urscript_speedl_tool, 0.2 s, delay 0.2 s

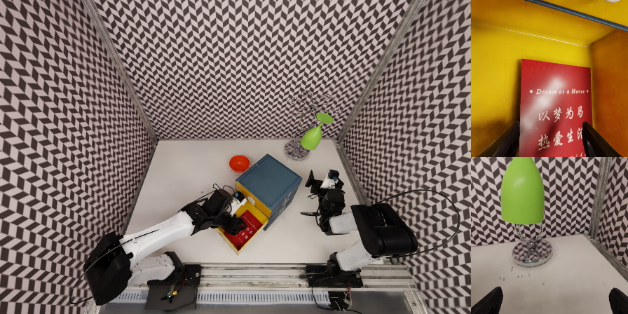R 381 735 485, 19 6 98, 98 3 -19, 93. L 3 773 284, 61 78 15, 64 -38 -67, 56. Camera 889, -1 78 63, 100 2 0

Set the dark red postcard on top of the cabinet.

speedl(in_tool([0.000, 0.000, 0.000, 0.00, 0.00, 0.00]), a=5) # right
rq_move(0) # right
speedl(in_tool([0.005, 0.004, -0.016, -0.52, 0.00, -0.43]), a=5) # left
rq_move(128) # left
